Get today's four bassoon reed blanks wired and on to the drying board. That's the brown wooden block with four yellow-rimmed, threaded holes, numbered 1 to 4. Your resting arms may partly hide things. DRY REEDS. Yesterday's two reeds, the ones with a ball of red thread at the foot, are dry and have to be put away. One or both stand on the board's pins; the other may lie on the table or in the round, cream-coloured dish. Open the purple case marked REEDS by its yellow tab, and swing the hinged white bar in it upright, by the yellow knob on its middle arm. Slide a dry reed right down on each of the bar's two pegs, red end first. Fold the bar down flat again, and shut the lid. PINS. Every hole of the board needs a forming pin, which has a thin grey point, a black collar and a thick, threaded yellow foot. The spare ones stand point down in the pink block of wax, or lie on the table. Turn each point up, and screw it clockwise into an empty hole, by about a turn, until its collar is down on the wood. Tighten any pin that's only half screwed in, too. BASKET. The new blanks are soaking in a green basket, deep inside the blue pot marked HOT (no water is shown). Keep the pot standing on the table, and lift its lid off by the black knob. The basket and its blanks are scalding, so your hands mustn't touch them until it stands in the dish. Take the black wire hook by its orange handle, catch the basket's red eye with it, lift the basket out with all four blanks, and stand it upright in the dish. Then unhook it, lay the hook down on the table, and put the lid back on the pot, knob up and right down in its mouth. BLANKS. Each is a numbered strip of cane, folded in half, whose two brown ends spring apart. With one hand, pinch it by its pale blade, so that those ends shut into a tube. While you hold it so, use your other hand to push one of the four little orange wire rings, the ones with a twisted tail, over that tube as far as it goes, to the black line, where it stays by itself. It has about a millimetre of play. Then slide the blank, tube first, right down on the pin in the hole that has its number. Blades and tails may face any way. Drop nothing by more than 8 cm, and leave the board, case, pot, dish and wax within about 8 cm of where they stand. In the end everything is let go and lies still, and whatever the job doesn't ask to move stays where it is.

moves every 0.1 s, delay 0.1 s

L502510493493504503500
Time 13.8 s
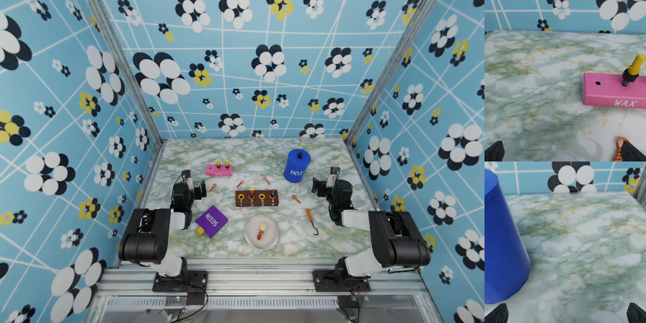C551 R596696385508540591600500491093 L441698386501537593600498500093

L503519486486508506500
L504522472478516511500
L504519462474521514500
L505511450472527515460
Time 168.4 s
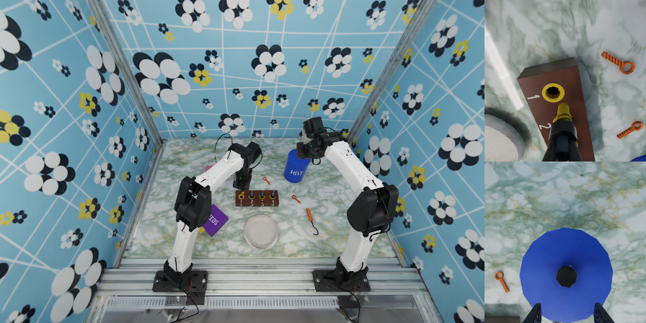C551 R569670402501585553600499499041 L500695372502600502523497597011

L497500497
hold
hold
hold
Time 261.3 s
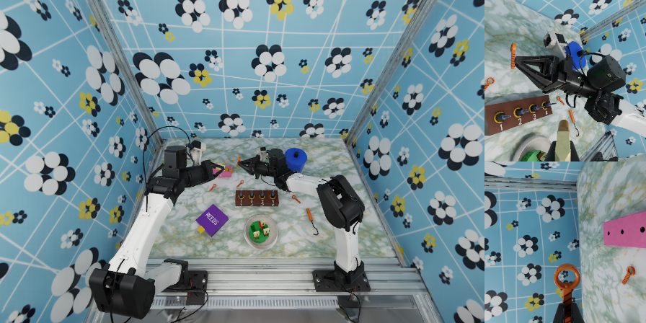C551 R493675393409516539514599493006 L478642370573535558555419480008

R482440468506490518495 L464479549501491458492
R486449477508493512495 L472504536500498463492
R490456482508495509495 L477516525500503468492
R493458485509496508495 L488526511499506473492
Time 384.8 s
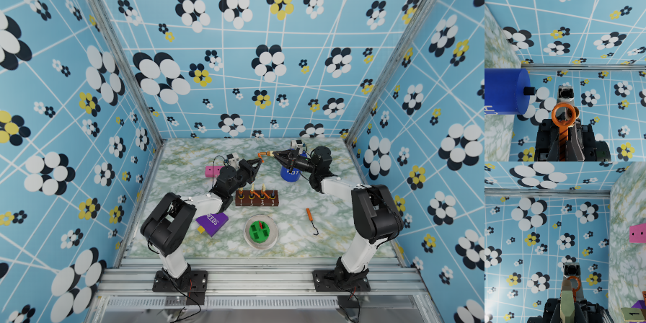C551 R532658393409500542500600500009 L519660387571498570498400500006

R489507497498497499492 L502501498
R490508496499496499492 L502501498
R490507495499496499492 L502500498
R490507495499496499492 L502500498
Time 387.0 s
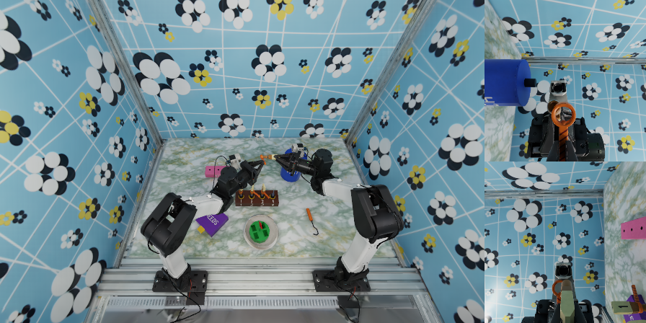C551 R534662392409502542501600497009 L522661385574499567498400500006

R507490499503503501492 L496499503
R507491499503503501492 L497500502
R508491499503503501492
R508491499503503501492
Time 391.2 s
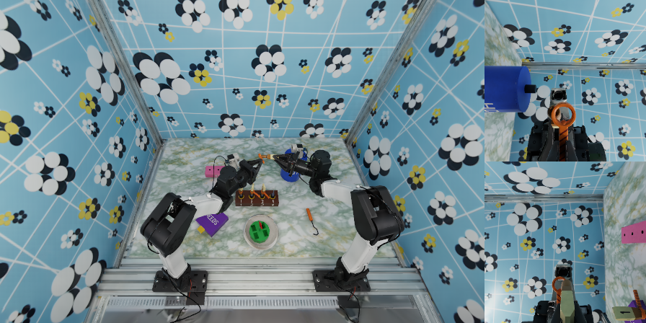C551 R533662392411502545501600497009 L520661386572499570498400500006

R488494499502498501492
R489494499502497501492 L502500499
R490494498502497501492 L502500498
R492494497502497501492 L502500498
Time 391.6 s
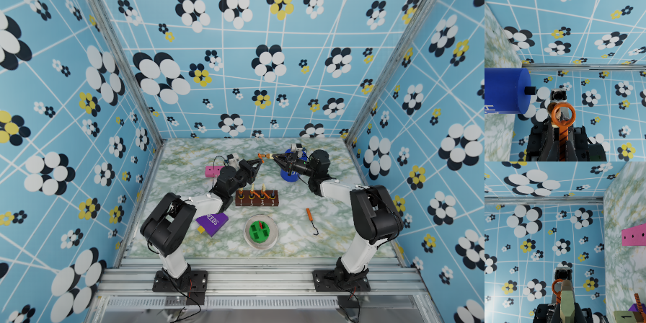C551 R532662393412502547501600498009 L520661387571499570498400500006

R492494496502497501492
R492494496502497501492
R492494496502497501492
R492494496502497501492
R493495496502497501492 L502501499
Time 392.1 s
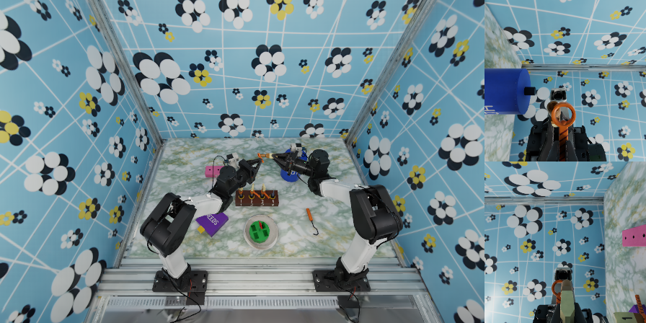C551 R531662393412502547501600498009 L519660387571498571498400500006

R494496495502497501492 L502502499
R495497495501497501492 L503503498
R495497495 L503502498
R496497495 L503502498
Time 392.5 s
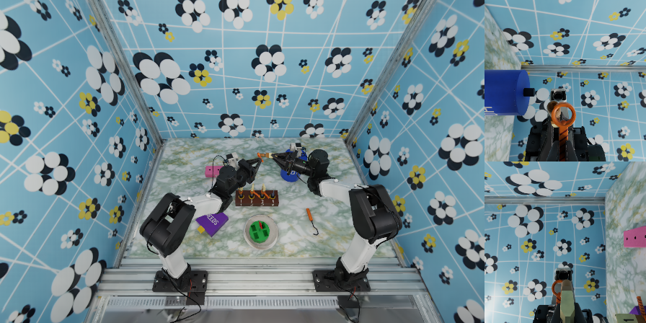C551 R531661393412501547501600499009 L519660387571498571498400499006

R496497495 L503503498
R500500500500500500492 L503503498
L503503498
L503503499
L503503499
L502503498499503500495
L501503497499504500495
L497503498500505501495
L493504499500507501495
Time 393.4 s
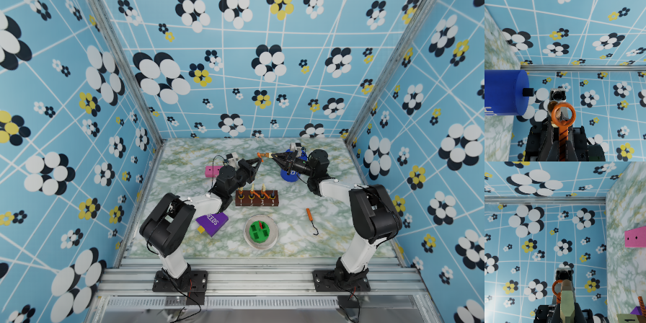C551 R531661393412501547500600499009 L519660387571498570498400499006

L488506502500507501495
L484507505499506501495
L484507507
R504501502 L485506509
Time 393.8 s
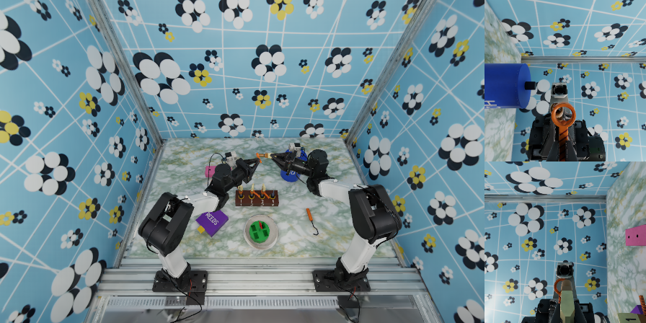C551 R530661392411501546500600499009 L517660387577498564498400499006

R505501503 L491506509499497500495
R505501503 L494506509499496500495
R505502504 L496505510499495500495
R506502505499503500492 L496503510500495499495
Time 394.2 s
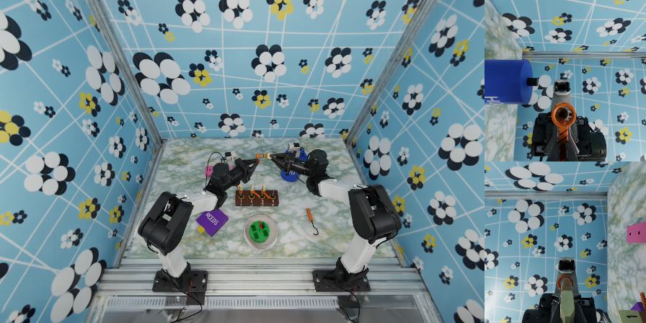C551 R529661392410501544500600499009 L517661386579499561499400500006

R506501505499503500492 L495501510500494499495
R505501505499503500492 L493501511500494499495
R504501504 L492501511500494499495
R503502503 L492501511500494499495
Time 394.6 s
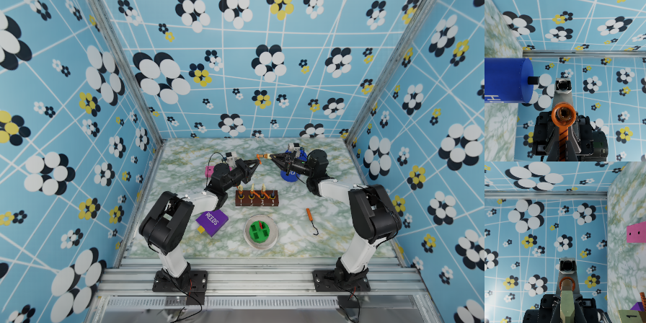C551 R529661392410501544500600499009 L517662386579499561499400500006

R502501503 L493501511500494499495
R502501503 L492501511500494499495
R502501502 L493500510500494499495
R502500502 L493499509500495500495
L494498507500496500495
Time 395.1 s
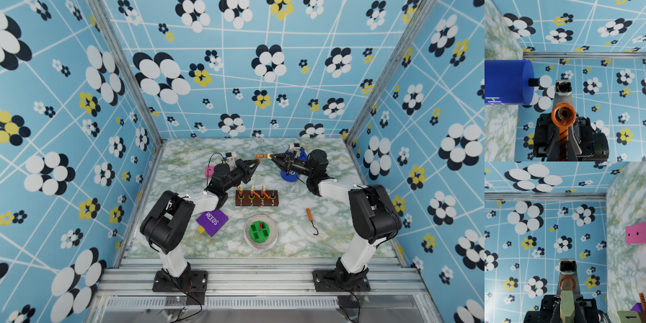C551 R529661392411501545501600498009 L517662387578499562499400500006

L496498505
L498497503
L499497502
hold
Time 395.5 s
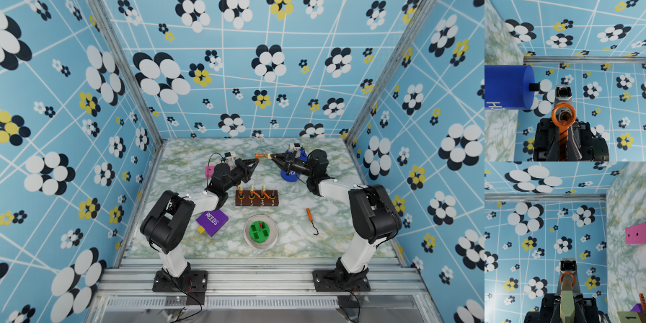C551 R530661392411501545500600498009 L516662388577499564499400500006

hold
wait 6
L498499499
L496499500500499499495
L490499500500497499495
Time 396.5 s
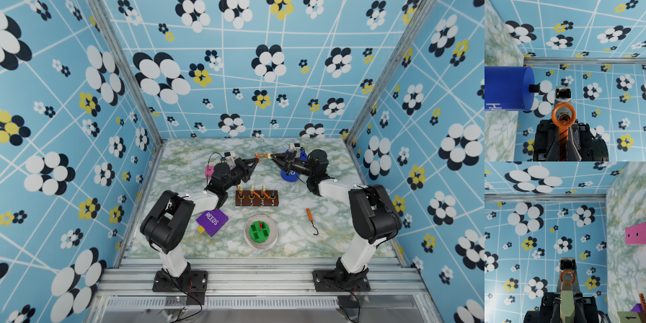C551 R530661392411501545500600498009 L516662389576499565499400500006

L485499499500495499495
L486499497500495500495
L488499495501496499495
L495496494501497499495
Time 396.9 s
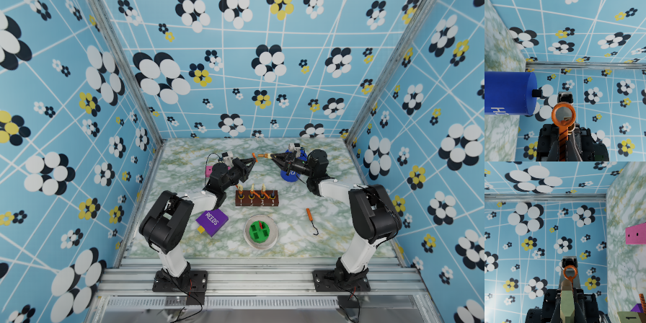C551 R530661392411501545500600498009 L513663390574500567499400501006

L500497494
L503496494
L504496494
L504496493
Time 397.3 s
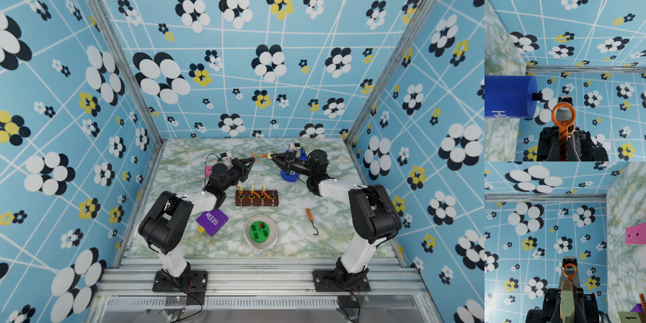C551 R530661392411501545500600498009 L512663390572500569499400501006

L503496493
L502496494
L502496494
L502496494
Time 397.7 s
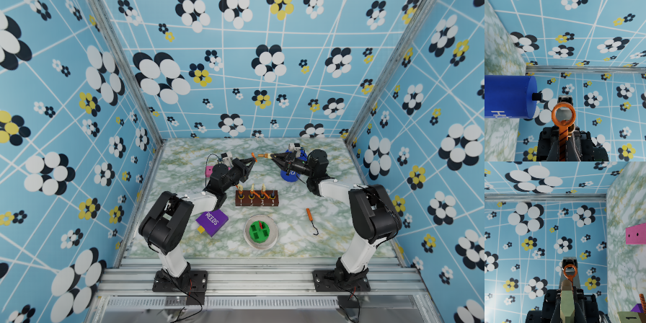C551 R530661392411501545500600498009 L513663390572500569499400501006

L502496494
L500497495
L499498497
L499499498
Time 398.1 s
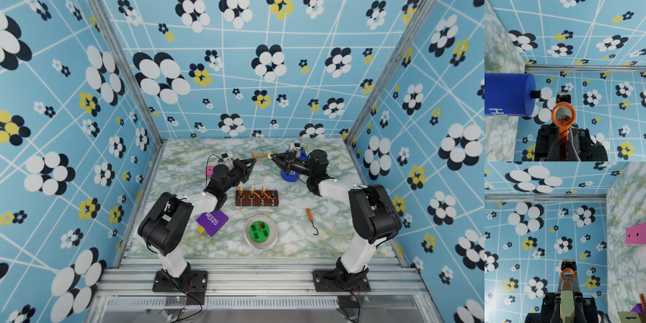C551 R530661392411501545500600498009 L513662389572499569498400501006

hold
hold
hold
hold
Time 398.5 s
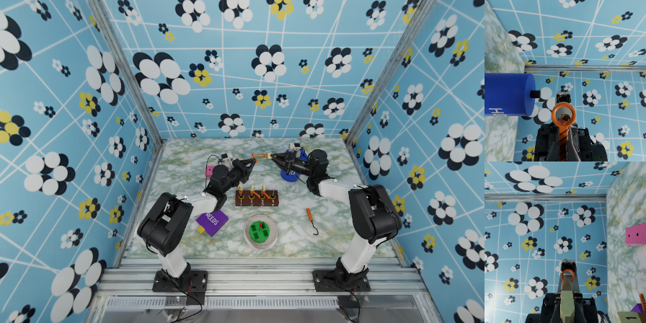C551 R530661392411501545500600498009 L513662388572499569498400500006

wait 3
L502499499
L503499497
L504499498
L504500499
L503501501
L504501501
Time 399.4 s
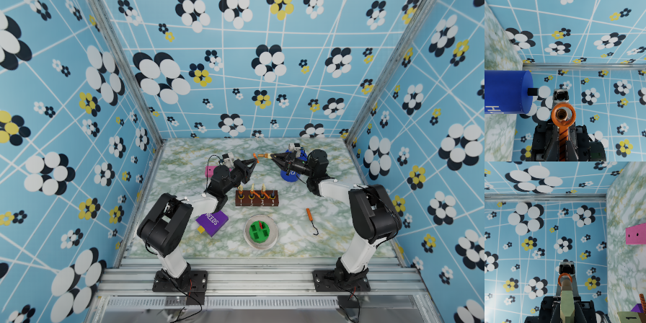C551 R530661392411501545500600498009 L515661387573498569498400500006

L504501502
L505501502
L505501503
L505501503
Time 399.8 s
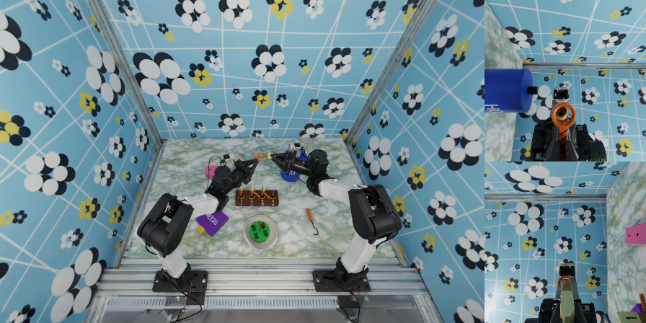C551 R530661392411501545500600498009 L516661387573498569498400500006

L505501504
L506501504
L506501505
L506501506
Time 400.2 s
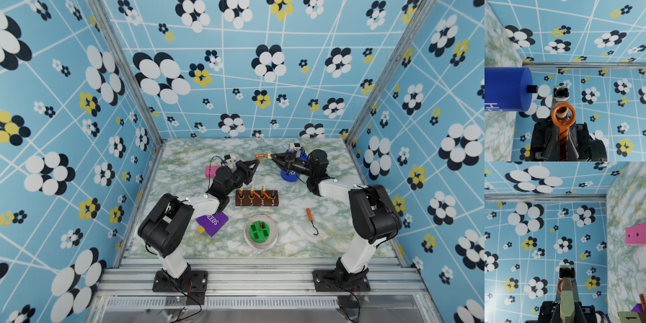C551 R530661392411501545500600498009 L517661386573498569498400500006

L505501507
L506502508
L506503508
L507504509
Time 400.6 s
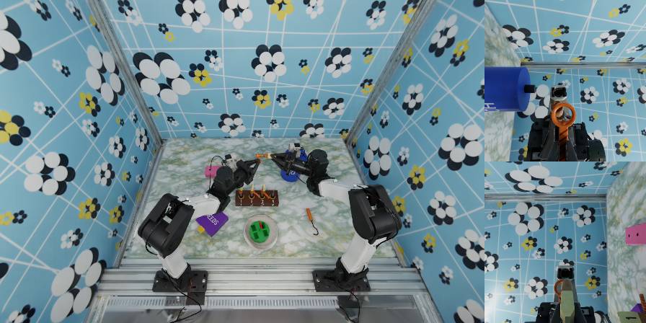C551 R530661392411501545500600498009 L517660386572497569497400499006

L507506509
L507508508
L508508506
R498500498 L509508505
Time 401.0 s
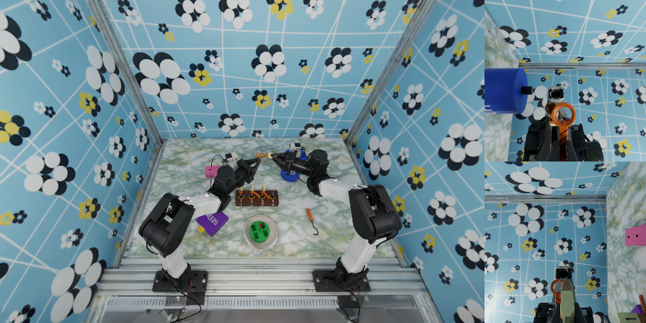C551 R530661393411501546500600498009 L518659387572496569497400498006

L511508505
L511508505
L511509504498502502495
L509509504498502502495
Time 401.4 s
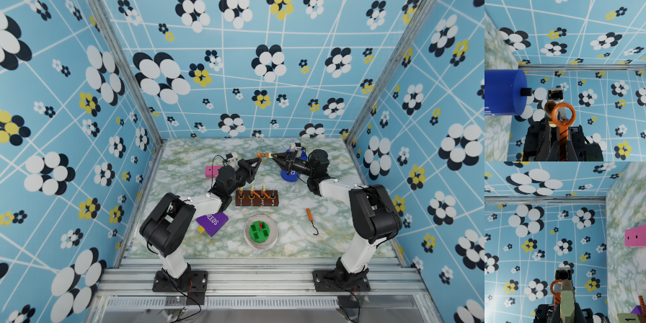C551 R531661393411501546500600498009 L519659387571496570496400498006

L509509504498502502495
L509509504498502502495
L509509504498502502495
L509509504498502502495
R498500498 L508509502498502502495
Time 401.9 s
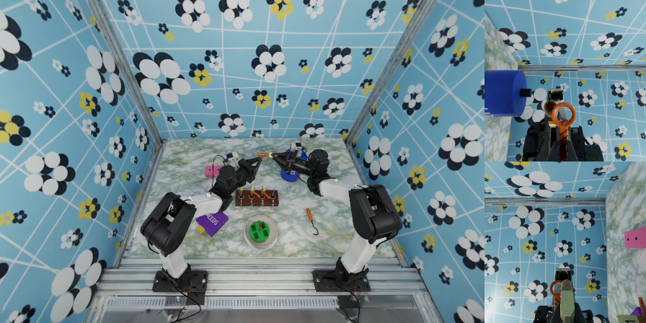C551 R531661394412501548500600498009 L519659388571496571496400498006

R497500496 L506509500498502502495
R496500495 L504508498498502502495
R495500495500497500492 L504508498498502502495
R495500495501497500492 L504508498498502502495
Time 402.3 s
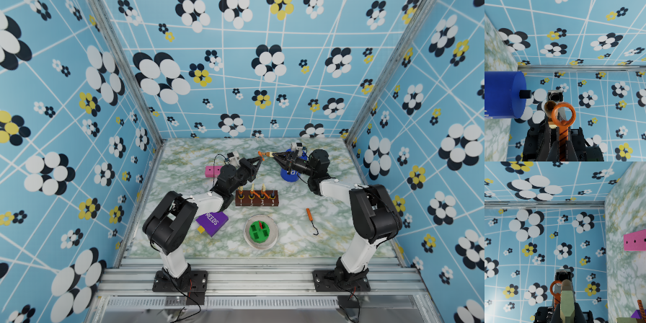C551 R532661394413502549500600498008 L520659388571496571496400498006

R496500495501497500492 L503507498498502502495
R496499495501497500492 L500500500500500500495
R495499495501497500492
R496499495501497500492
R496499495501497500492
R496499495501497500492 L499500499
R496499495501497500492 L498500498500502500495
R496499495 L494501498500503500495
R496499495 L489502498500505501495
R496499496 L484505498500506501495
R496499496 L479507499500506501495
R497499497 L479507499500504501495
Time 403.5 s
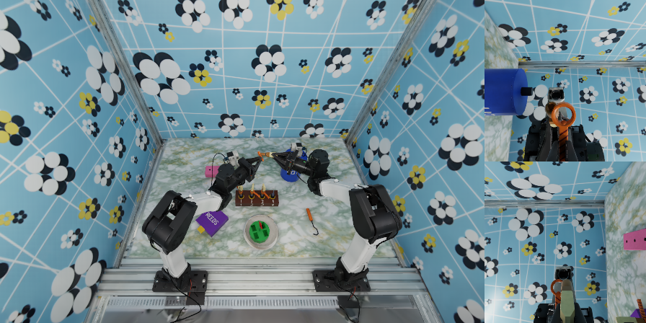C551 R531661394412501547501600498008 L519660388574497567497400498006

L482504500501503501495
R504501502 L488500501
R504501503 L491500503501497500495
R504501504 L493500503501496500495
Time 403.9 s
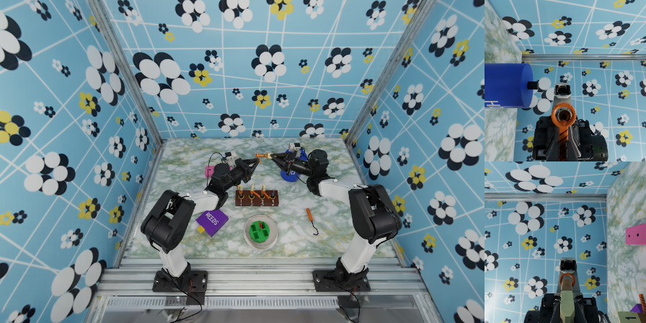C551 R530661392411501545500600499008 L517662388578498563498400499006

R504501504 L493500504501496500495
R504501503 L493500504501496500495
R504501503 L492500504501496500495
R504501503 L492500504501496500495
R503501503 L492500504501496500495
R503501503 L493500504501496500495
R503501503 L493500503501496500495
R503501503 L494500503500497500495
R503501503 L494499503500497499495
R504501505499504500492 L497497502
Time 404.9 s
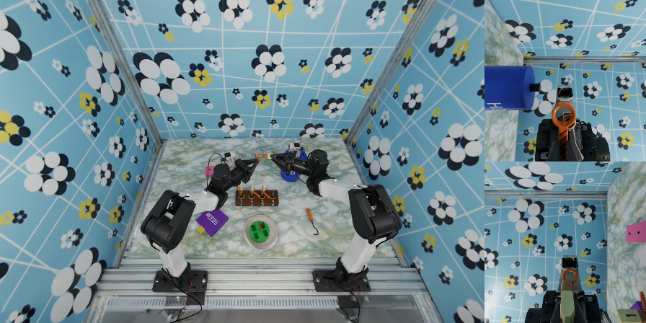C551 R529661392410501543500600499009 L516663388576499564499400499006

R505501506499504500492 L499496500
R505501506499504500492 L499496499
R504500506500504500492 L500496499
R503500505500503500492 L500496499
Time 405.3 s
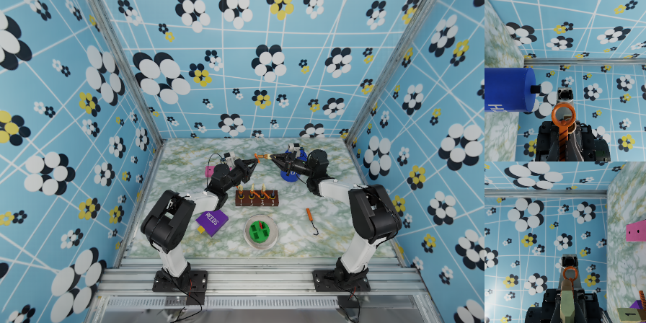C551 R529661391410501543500600499009 L516663388576499565499400499006

R502500504 L500496499
R502500503 L500496499
L500497499
L500498499
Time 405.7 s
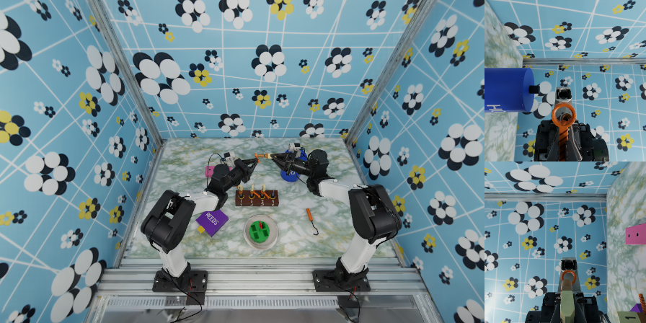C551 R530661392411501545500600499009 L516662388576498565498400499006

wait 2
L501497499
L501496497
L502496497
L503496497
L503496498
L504496498
L505496498
L505495498
L506495498
L506496499
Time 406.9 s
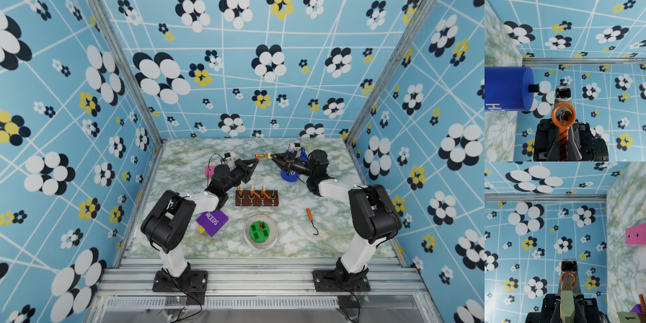C551 R530661392411501545500600499009 L516662388576498565498400499006

L506496500
L506495501
L506495502
L507495503
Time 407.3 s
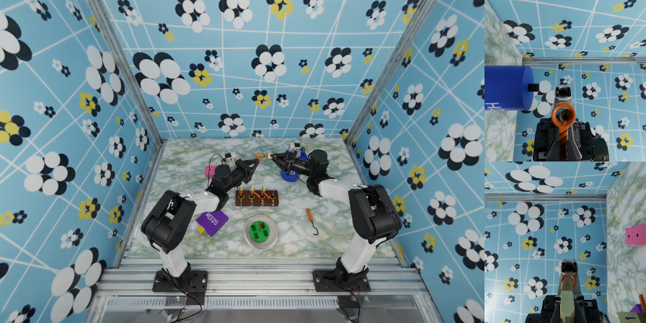C551 R530661392411501545500600499009 L517662388576498565498400499006

L508495503
L508495503
L509497503
L510498503
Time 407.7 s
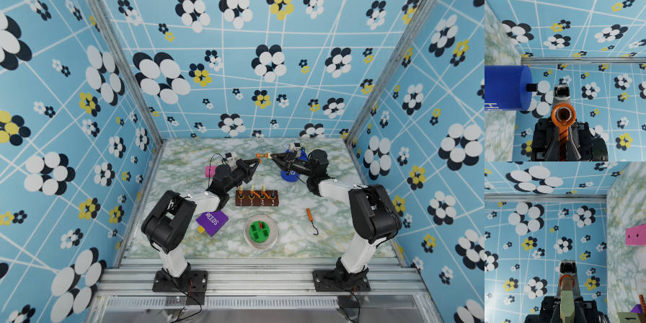C551 R530661392411501545500600499009 L517662388576497565497400499006

L511498502
L511499502
L510500502
L509500502
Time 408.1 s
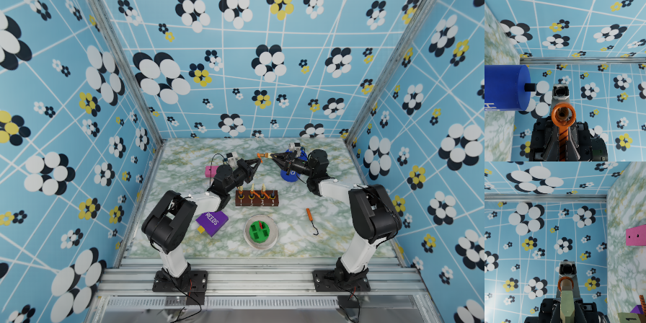C551 R530661393411501545500600499009 L519661387575497566497400498006

L508500503
L508499503
L508499502
L508499502
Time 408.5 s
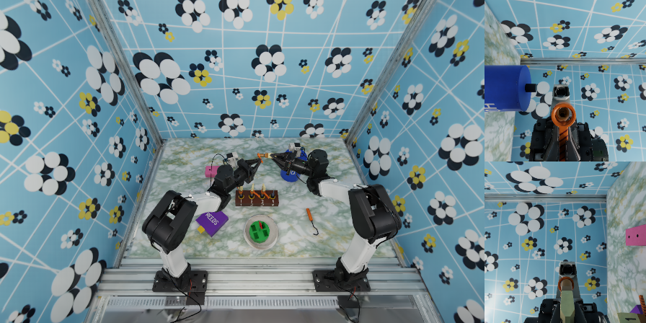C551 R530661393411501545500600499009 L519661387575497566497400499006

L506499501
L504499501
L502499500
hold
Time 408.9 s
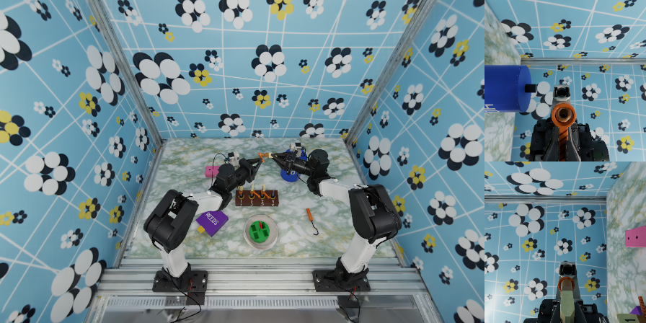C551 R531661393411501546500600499009 L520661388575498566498400499006

hold
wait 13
L501499500500504500495
L502499501500508500495
L502499500501512500495
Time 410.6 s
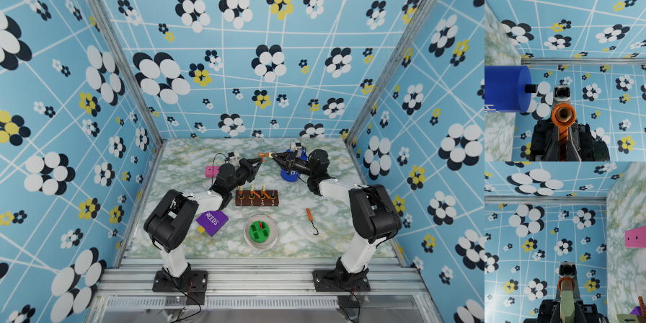C551 R531661393411501547500600499009 L520661388576498565498400499006

R498501498 L503499498501514501495
R497501497 L502498496500515500495
R497501496 L503499495500515500495
R497501496 L504499495500516500495
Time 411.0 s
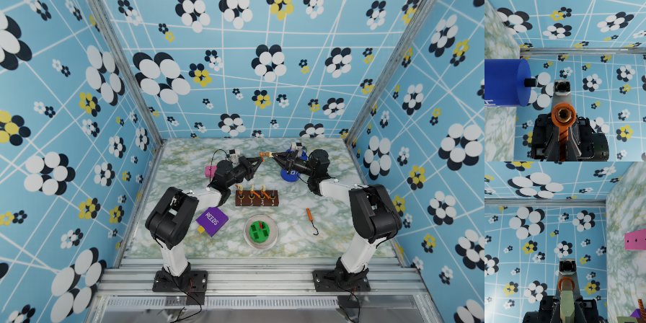C551 R531661394412501548500600499009 L521662389582498557498400499006

R497501496 L505499494500517500495
R497501496 L505499494499517500495
R496501496 L505499493499517500495
R497501496 L504499495499512500495
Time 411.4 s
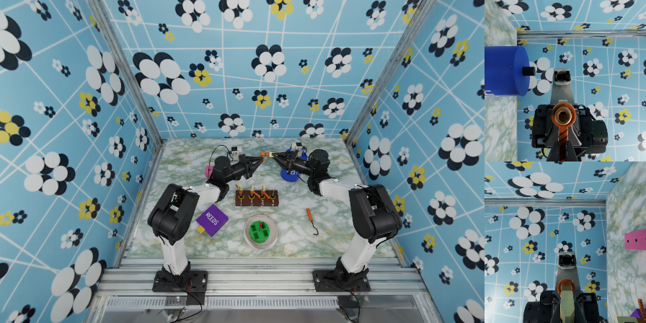C551 R531661393412501547500600499009 L522661388589498545498400498006

L501499498498506500495
L500499500498503500495
L502499500
L503499500
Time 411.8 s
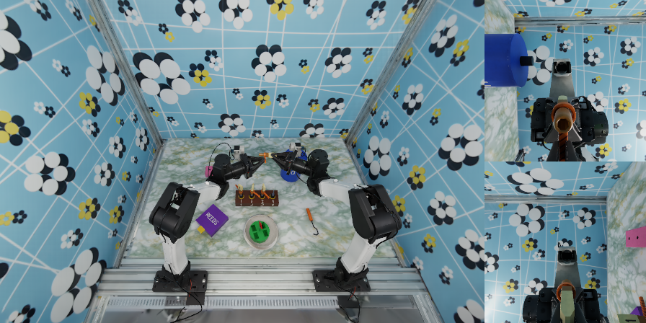C551 R531661393411501546500600499009 L523661388592498539499400498006

L504500500
L505500499
L506499499
L507499499
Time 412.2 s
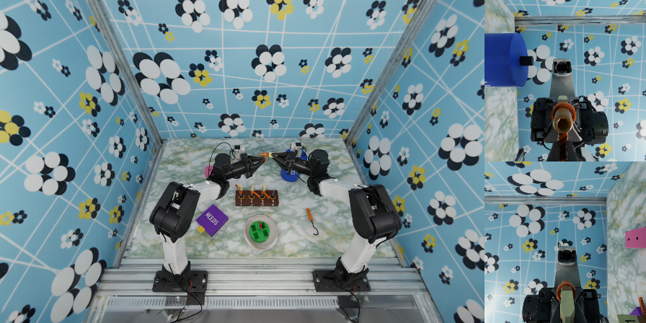C551 R531661393411501547500600499009 L524661388592498538499400498006

L508499498
R498501499 L509499498
R498501499 L509499498
R497500498 L509498498
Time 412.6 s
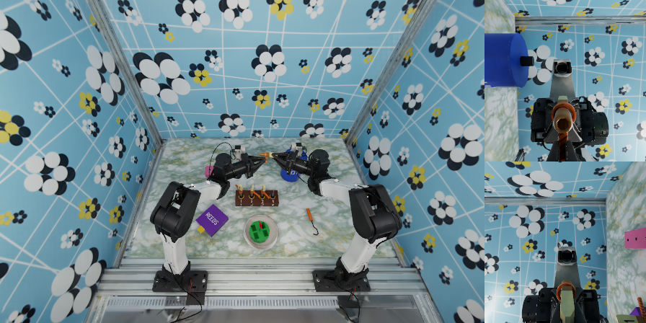C551 R532661394412501547500600499009 L524662388592498539499400499006

R496500498 L508499497
R496500498 L507499497
R496500497 L507499496
R496500497 L507499496
R496500497 L507499496
R496500497 L507499496
R495500497 L507499496
R495500497 L507498496
R496500497 L507499496
R496500497 L507498496
R495500497 L507499496
R495500497 L507498496
R495500497 L507499496
R495500497 L507498496
R496502498499499499492 L506498496
R496505499498500498492 L507498496
R496513505498504492492 L507498496
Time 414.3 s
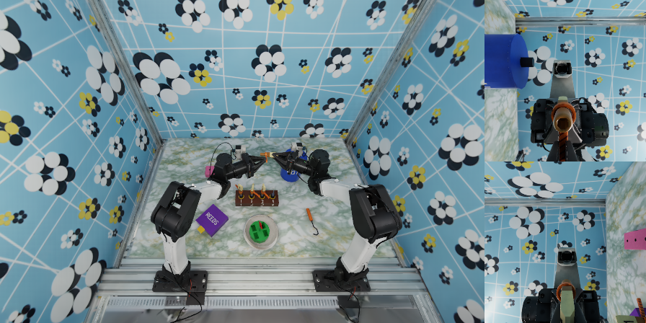C551 R532661394412501548501600499009 L525662389592499539499400499006

R497521510497508486492 L506498496
R497530515498512473492 L506495496501502498517
R498536518500515461492 L506489494503503497517
R502540513502513449492 L507485491504504497513
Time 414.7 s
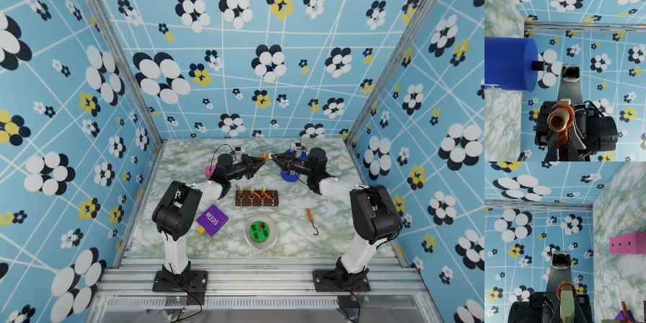C551 R529666395414513550514599498009 L526664389592501540500400502015

R517535511507512441492 L498492498
R530525501510506437492 L488502505498498500500
R535517489510499435492 L484503506497497501500
R538511474509490436492 L478505506498497501500
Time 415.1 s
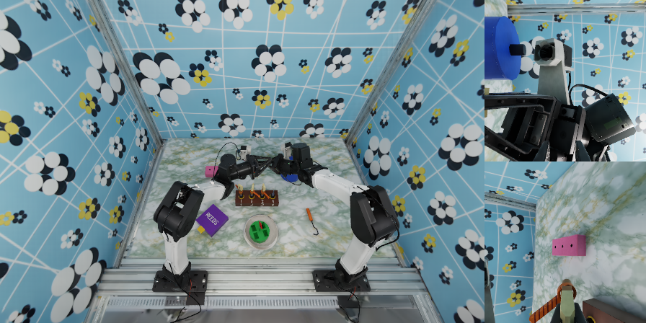C551 R526678394431552551561580501009 L529660386594496534497400497021

R540506465507484438492 L473506504498497502500
R542500457505478441492 L462513509499493506500
R542494454503474444492 L455519515499488511500
R537488458503475453492 L448529523502480521500
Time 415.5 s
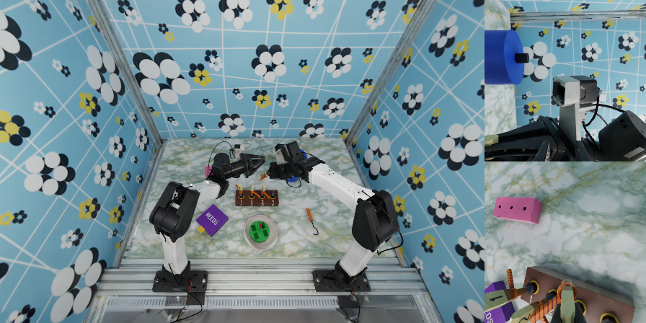C551 R529681382456580541590537523009 L522660388593497537498400496021

R532486464504477461492 L444539527504474530500
R527489477505484473492 L439549526506470540500
R522491490506491482492 L433557524506468548500
R520492502507498489492 L428563514504471555500
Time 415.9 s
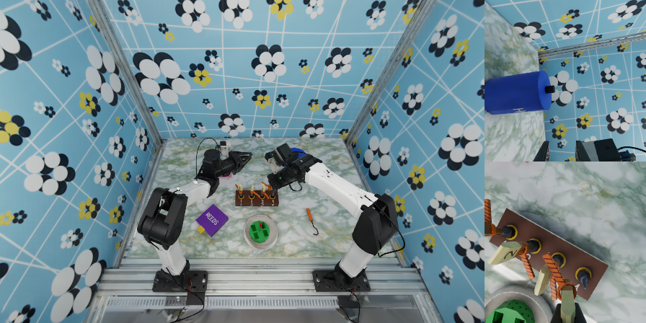C551 R531681369474591531587509548009 L507663395582512556523403488021

R517494507507502493492 L424564506501474559500
R517495507506503495492 L419564494497479562500
R516493508506504495492 L416562485494483563500
R514489510507504496492 L415558474490488564500
